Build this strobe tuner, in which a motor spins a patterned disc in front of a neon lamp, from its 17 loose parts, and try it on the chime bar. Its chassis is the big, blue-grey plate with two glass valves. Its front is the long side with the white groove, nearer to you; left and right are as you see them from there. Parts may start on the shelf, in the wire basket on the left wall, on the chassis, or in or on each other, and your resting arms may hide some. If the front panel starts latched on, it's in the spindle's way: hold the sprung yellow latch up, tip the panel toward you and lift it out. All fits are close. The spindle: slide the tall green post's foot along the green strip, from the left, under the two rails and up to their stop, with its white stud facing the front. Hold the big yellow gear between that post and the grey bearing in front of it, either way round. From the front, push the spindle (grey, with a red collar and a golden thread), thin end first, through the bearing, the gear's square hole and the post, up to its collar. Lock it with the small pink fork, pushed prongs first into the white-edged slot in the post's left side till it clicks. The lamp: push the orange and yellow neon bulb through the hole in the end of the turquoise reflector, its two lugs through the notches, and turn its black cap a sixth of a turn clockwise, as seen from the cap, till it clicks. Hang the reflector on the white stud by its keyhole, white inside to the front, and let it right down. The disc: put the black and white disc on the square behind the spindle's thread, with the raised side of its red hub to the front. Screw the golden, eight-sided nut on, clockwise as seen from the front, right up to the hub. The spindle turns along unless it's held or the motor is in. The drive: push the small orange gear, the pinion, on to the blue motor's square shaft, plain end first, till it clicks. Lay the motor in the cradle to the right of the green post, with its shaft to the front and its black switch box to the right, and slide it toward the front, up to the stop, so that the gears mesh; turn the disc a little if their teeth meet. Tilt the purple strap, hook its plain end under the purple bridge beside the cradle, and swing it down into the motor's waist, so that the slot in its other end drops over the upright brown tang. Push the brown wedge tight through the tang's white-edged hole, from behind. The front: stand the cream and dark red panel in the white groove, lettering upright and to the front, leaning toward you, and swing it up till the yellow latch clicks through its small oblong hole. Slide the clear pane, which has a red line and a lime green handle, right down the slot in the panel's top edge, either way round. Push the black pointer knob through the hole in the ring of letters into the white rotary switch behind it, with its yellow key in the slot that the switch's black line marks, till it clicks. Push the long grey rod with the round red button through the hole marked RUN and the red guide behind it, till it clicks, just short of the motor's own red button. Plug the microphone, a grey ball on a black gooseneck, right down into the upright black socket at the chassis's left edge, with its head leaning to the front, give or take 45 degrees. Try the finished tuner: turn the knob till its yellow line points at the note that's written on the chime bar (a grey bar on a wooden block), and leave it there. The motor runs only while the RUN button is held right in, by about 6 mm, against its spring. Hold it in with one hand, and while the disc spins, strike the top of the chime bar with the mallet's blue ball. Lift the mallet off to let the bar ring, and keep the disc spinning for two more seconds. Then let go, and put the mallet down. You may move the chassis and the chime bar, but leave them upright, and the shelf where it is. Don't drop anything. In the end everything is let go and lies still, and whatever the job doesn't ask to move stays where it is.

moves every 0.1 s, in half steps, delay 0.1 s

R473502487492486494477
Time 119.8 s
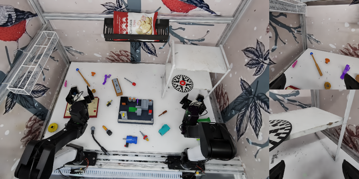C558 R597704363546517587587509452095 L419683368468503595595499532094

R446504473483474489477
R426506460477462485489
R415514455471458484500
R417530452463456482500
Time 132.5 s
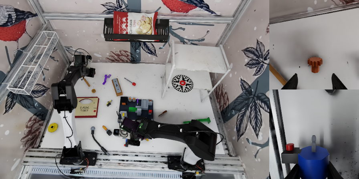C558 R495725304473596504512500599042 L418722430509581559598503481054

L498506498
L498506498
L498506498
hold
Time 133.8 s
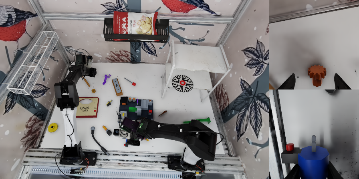C558 R495725304473596504512500599042 L418729434511582556598501479062

L513518513
L513504509
L512500505
L510502501500500500482
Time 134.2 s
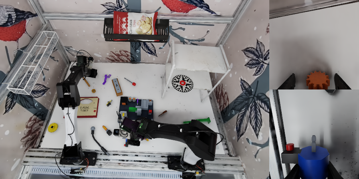C558 R495725304473596504512500599042 L418733436511583555598501479062

L510502501500500500482
L510502501500500500490
L510502501
L508502502
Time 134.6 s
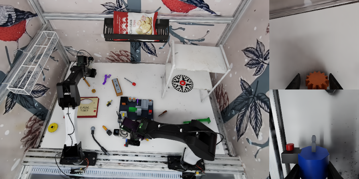C558 R495725304473596504512500599042 L418733436512583555598501478045

L504502502
hold
hold
L498500500500498500460
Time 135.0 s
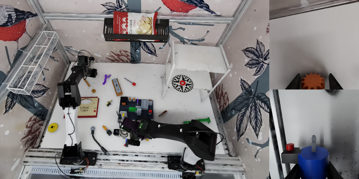C558 R495725304473596504512500599042 L420733436512583555597501478045

L498500500500498500460
L498500500500498500469
L498500500500498502469
L498500500500500502469
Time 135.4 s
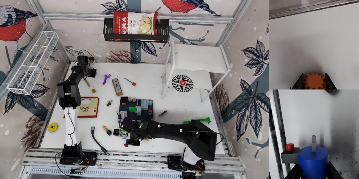C558 R495725304473596504512500599042 L420733436512583555598501478032

L498478498
L498456498
L500458500
L500464500
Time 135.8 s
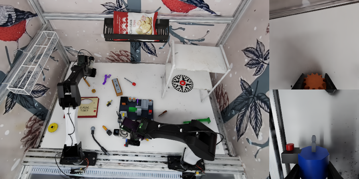C558 R495725304473596504512500599042 L419731437511583555598501479032

L500476496
L502484494
L502482496
L502480498
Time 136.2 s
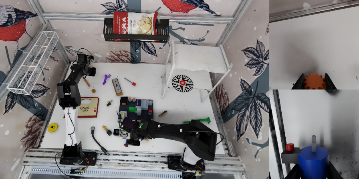C558 R495725304473596504512500599042 L419730436511583554598501479032

L500480498
L500480500
L500480500
L502480502
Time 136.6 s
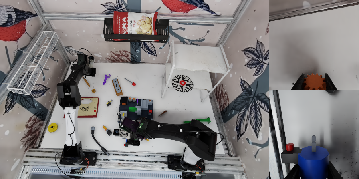C558 R495725304473596504512500599042 L419730436511584554598501479032

L500480502
L500484502
L500490500
hold
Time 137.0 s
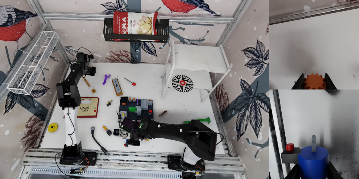C558 R495725304473596504512500599042 L419727436511583555598501479032

L500504498
L500508498
L500508498
L500506500
L500506500
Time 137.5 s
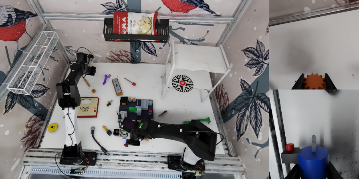C558 R495725304473596504512500599042 L419727436511583555598501478032

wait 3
L502504500
R506466508509492510490 L519478475508510498490
R513434515515486519490 L535452452518520495490
R517404521524476529490 L550424431528530492490
R523392523528472535490 L563386444543538490490
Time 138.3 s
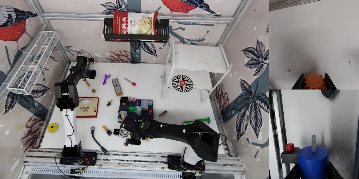C558 R495717306465593507507495600042 L422729425515584552596499473032

R527404519528468533490 L570374454553542487490
R529420516528466529490 L571384452553544487490
R525426515528464529490 L573402444549546487490
R521426513528462531490 L575412440545546487490
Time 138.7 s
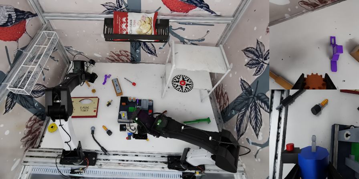C558 R499702311448584515496481598042 L431713413530571563590502456032

R517430509528464531490 L569418444543544488490
R510436507526466529490 L565420448541542488490
R506446504524470527490 L556430457536536490490
R502448506524470529490 L555434453534534490490
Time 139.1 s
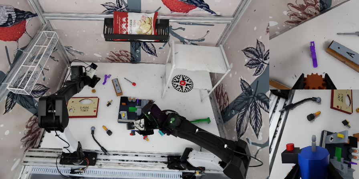C558 R502692314436575516486468594042 L439703402545559567580506441032

R504444508524470531490 L555438447534534490490
R502444508524472531490 L553444447530534490490
R500440506526470531490 L553442447532534490490
R500440504526468533490 L553440445532536490490
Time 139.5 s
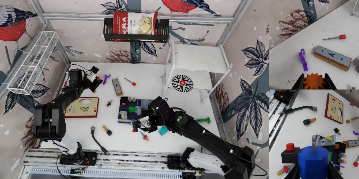C558 R505685316426566515480458589042 L446696393556549567572511431032

R500442504524470531490 L551448443530534490490
R500438504526470533490 L553446441530534490490
R500434500528468535490 L555446439530534490490
R500432500526470533490 L551450441528534490490
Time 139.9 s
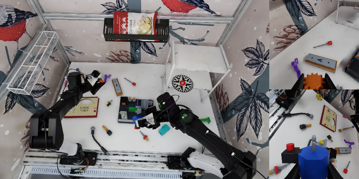C558 R506680319418556511476449583042 L453689383567539563562518424032

R502428500528470535490 L549450439528534490490
R502424500530468536490 L551450435530534490490
R502424502530470534490 L549458437526532491490
R502420502530468534490 L549456435528534490490
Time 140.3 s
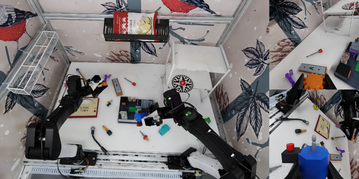C558 R509674321411545508475438575042 L460682373577529557551525418032

R502422502530466534490 L549454435528534490490
R502430502526470533490 L545460437526532493490
R504432498526468533490 L547458435526534493490
R506428496526468535490 L546458431526534491490
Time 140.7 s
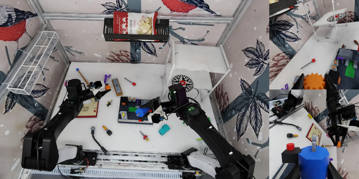C558 R510666323406534502476429566042 L466676365584521550542533415032

R508430498526470531490 L543464438524532493490
R510430495526468533490 L544464433524532493490
R512428495526468533490 L544462433526532493490
R512438491520470529490 L541468438522530493490
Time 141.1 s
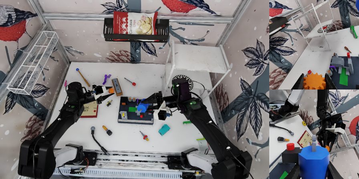C558 R511656327402520494480417552042 L473669354592512537529543415032

R509456485511476521490 L541468438522530493490
R505474480505482514490 L543466436524532493490
R505486480500488508490 L539472442522528493490
R503490484498492506490 L539470440522528493490
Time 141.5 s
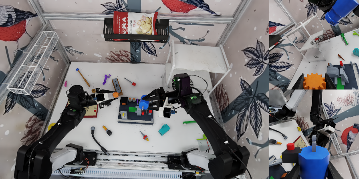C558 R512652326402514487482413545042 L480663343597505524518553417032

R503490488496494506490 L541470438524530493490
R503492490496496504490 L537474444520526493490
R504494492496496504490 L539472444522528493490
R502496494 L541470442524528493490
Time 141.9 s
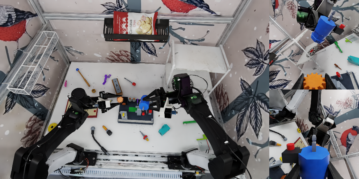C558 R512651325402512485482412545042 L486658334599499510509561421032

R502498494 L537474450520526495490
L537466448524526493490
L541458446526526491490
L536456454526524491490
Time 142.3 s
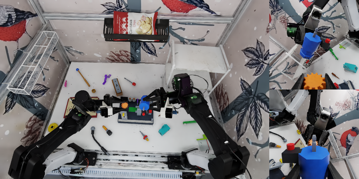C558 R512651325402511484483413546042 L493655324600496495499568427032

L539456452526526491490
L543458452526526493490
L540466462522522495490
L544468460522524495490
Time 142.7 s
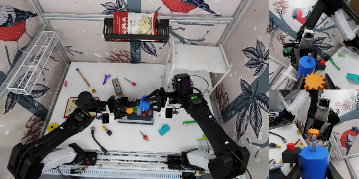C558 R512651325402511484483413546042 L499647313597493479493579439032

L548472457522526495490
L544482466516522497490
L542484468516522499490
L539486474514518499490
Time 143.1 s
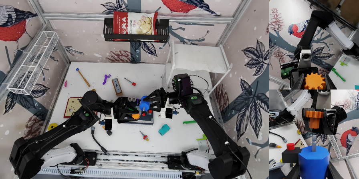C558 R512651325402511484483413546042 L505642306594492466489586450032

L539486476512518501490
L535492476510518501490
L526500491504510504490
L519512509500506506490
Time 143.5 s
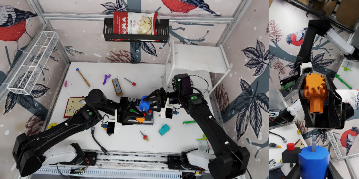C558 R512651325402511484483413546042 L509639301590493458488590458032

L515518521496502506490
L516518527496502506490
L516516529496502504490
L514512529
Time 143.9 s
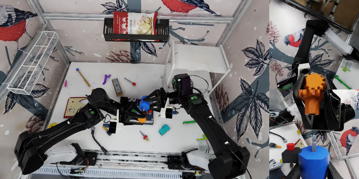C558 R512651325402511484483413546042 L510641303590494457485589458032

L512506527
L509504526
L509502522
L509500518
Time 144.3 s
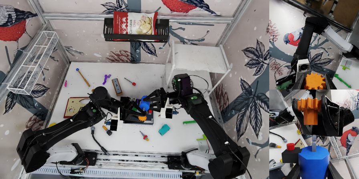C558 R512651325402511484483413546042 L510642305590494456486590459032

L509500514
L509500514
L509500514
L509500516
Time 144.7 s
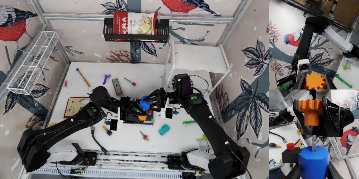C558 R512651325402511484483413546042 L511642305590494456486590459032

L507502512
L504502508
hold
hold
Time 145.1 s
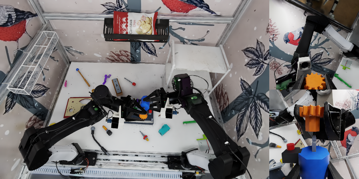C558 R512651325402511484483413546042 L511642306590494456485589458032

hold
hold
L500502504502498502490
L500504508
L501506512502496504490
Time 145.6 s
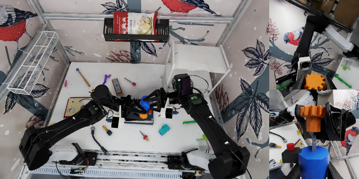C558 R512651325402511484483413546042 L511642307590494456485589458032

L501510512502496504490
L500512508
L502512504
L502510502
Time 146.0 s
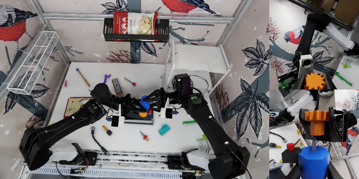C558 R512651325402511484483413546042 L511642308590495458485590458032

L502510502
L502508502
L502508502
L500506502
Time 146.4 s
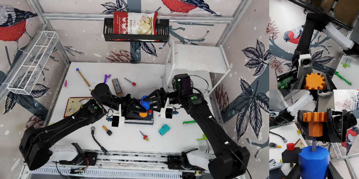C558 R512651325402511484483413546042 L511643308590496458484590458032

hold
hold
hold
hold
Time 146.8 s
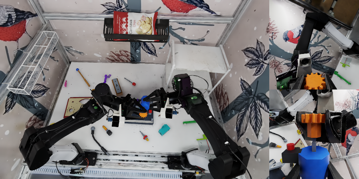C558 R512651325402511484483413546042 L511643309591496458484590458032

L500502504
L502504506
L503506512
L505508516
L505508520
R498496496 L505510524
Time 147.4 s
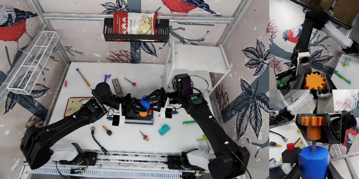C558 R512651325402512486483413546042 L512644310591497458484589458032

R498496496 L505508522500502500490
R498496496 L505504516
R498496496 L505506518
R498496496 L505508520
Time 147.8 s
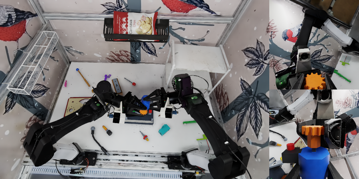C558 R512651326402512486483413546042 L512645313590497456483590460032

R500496496 L507508520
R500496496 L507508522
R500496496 L507506518
R500496496 L505504516496496502490
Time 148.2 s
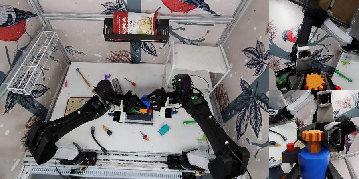C558 R512651326402512486483413545042 L512646314589497455484591461032

R500496496 L505504514494494502490
R500496496 L505504514494494502490
R500496496 L504502508494494502490
R500496496 L504500502494496502490
R500496496 L504498496496496500490
R500496496 L504498496496496500490
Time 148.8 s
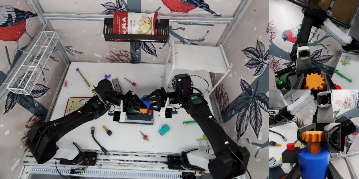C558 R512652326402512486483413546042 L512646314589497454483590460032

R498496498 L504498496496496500490
R498496500 L504498498496494500490
R498496500 L502498498496494500490
L502498500496494500490
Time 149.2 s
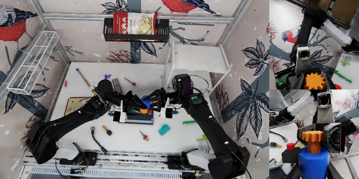C558 R512651325402511485483413547042 L512646314589496454483590460032

L502500500496494502490
L502500500496494502490
L502504502
R500504502 L502506502
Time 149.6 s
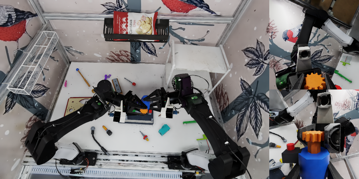C558 R512650325402510484483412545042 L512645314590496456484590459032

R500504504 L502506502
R500504502 L502506502
R500504504 L502506502
R500504502 L502506502
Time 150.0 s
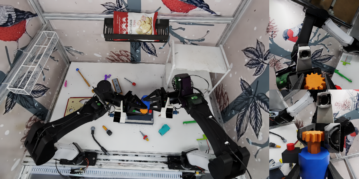C558 R512651325402511484483413546042 L512645314590496457484590459032

R500504502 L502506502
R500504502 L502502502
R500504502 L500500502500498500490
R500504502 L500500502500498500520
L500500502502500500520
L502500500502500500518
R502502506 L498496492504506498500
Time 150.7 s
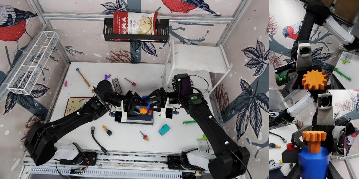C558 R512651325402511484483413545042 L513646315591497460484589457050

R502502504 L495494490506506496500
R502502504 L496494492506506496500
R502502504 L484494499506506496500
R502502504 L470496508506504498500
R502502504 L461498512
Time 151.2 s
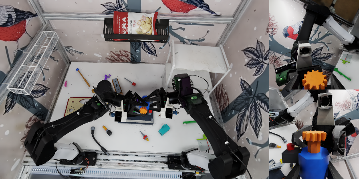C558 R512651325402511484483413546042 L512646316591496459485589458051

R502502504 L455500513
L464494500504506498500
L475488491504506496500
L460496496490498501500
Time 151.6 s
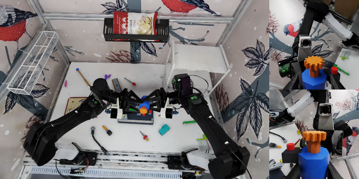C558 R512651325402511484483413546042 L508647319592497461485589458051

L436506508478488505500
R488526493497502484490 L421512518468480510500
R475554483494504470490 L419508518466480510500
R477550485496504472490 L448500507474488507500
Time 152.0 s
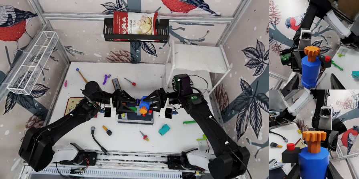C558 R511653324402516485479415548042 L497651323596496471487582445051

R473560481496504466490 L450506507472488510500
R473568483496506460490 L447512511466486510500
R467578478495506454490 L435524518459480514500
R465582478495508450490 L435528516455478515500
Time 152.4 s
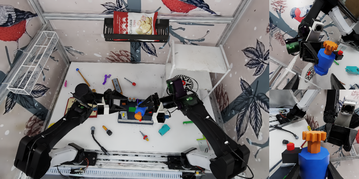C558 R506662320407533484464421550042 L489652327598497483491574433051

R467584482493510448490 L439528513455480515500
R469586486493512446490 L441534513451480515500
R471586488493512446490 L443536515449478515500
R471580490493514446490 L445540513449480515500
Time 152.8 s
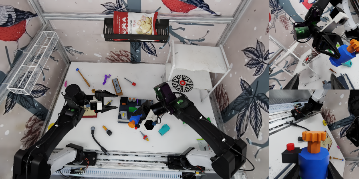C558 R500675315418555483445436554042 L478656331600501499498559419051

R471576488495514448490 L447540511451480515500
R469576488495514448490 L446536509453480515500
R469580488497514448490 L448528507455480513500
R471582490497514450490 L448526505457478512500
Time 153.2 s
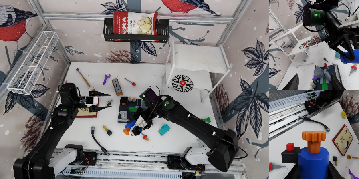C558 R495688310436574482432455558042 L469662336599510512508538408051

R473582489497514450490 L450528505457478512500
R473582487497514452490 L452530507459478512500
R482558493500512466490 L468522500468486508500
R484558493500510466490 L470522498468486508500
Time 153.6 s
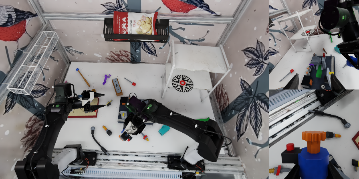C558 R490700308453586481426473561042 L462666338596519522517522404051

R483562491500510466490 L468518500470484508500
R479556489500506470490 L468510504474484505500
R483568485498506466490 L468510504474484505500
R485570485498506466490 L468510506474484505500
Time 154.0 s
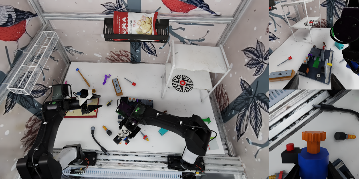C558 R487711305469593480424489565042 L456671339592529528527507404051

R483566487498506468490 L470508506476486505500
R489576487501504474490 L464512508472482508500
R495580488501504478490 L461516510468480508500
R500558494503502486490 L470508506474484505500
